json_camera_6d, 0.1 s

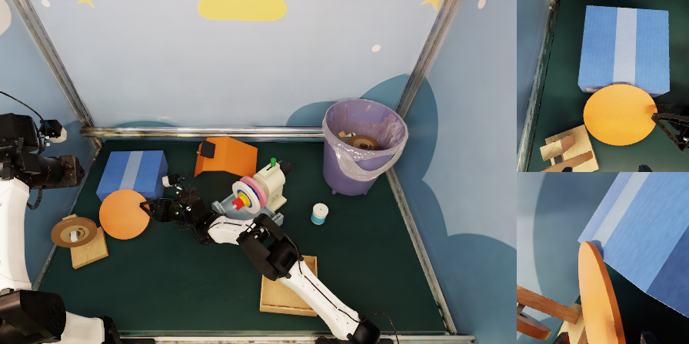R -352 107 957, -95 -16 27, 26 9 96, 42. L -456 4 730, -10 4 99, 99 -9 10, 39. Camera 882, 2 -64 -76
{"right": {"position": [-0.352, 0.107, 0.957], "rotation": [0.181, -0.982, 0.045, 0.259, 0.091, 0.962], "gripper": 0.042}, "left": {"position": [-0.456, 0.004, 0.730], "rotation": [-0.098, -0.995, 0.034, 0.991, -0.094, 0.100], "gripper": 0.039}}

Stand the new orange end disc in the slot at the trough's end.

{"right": {"position": [-0.365, 0.115, 0.967], "rotation": [0.158, -0.985, 0.074, 0.283, 0.117, 0.952], "gripper": 0.042}, "left": {"position": [-0.456, 0.004, 0.730], "rotation": [-0.098, -0.995, 0.034, 0.991, -0.094, 0.100], "gripper": 0.038}}
